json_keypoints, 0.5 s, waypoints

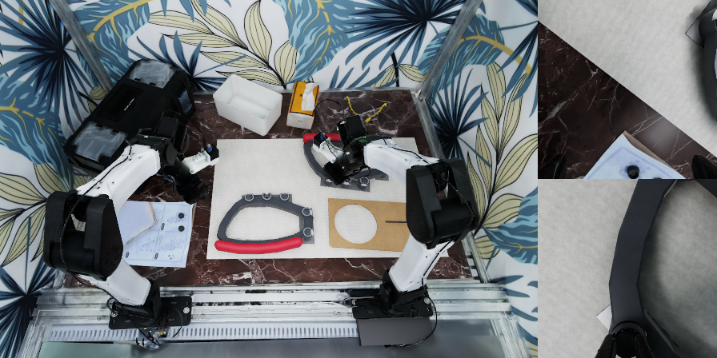R 368 -194 53, 26 23 -94, 64 -77 -1, 16. L 321 203 97, 15 -22 -96, -81 -59 1, 92. Camera -114 6 887, 49 -1 -87, -4 -100 -1
{"right": {"points": [337.3, -221.4, 165.8, 356.9, -180.4, 53.3, 380.0, -208.3, 53.0]}, "left": {"points": [303.4, 229.2, 212.3, 275.7, 169.9, 97.3, 366.0, 235.6, 95.8]}}

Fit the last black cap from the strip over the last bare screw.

{"right": {"points": [338.9, -223.5, 173.2, 361.7, -183.8, 61.3, 380.5, -206.5, 61.0]}, "left": {"points": [303.9, 228.9, 212.7, 276.0, 169.6, 97.6, 366.4, 235.3, 96.2]}}
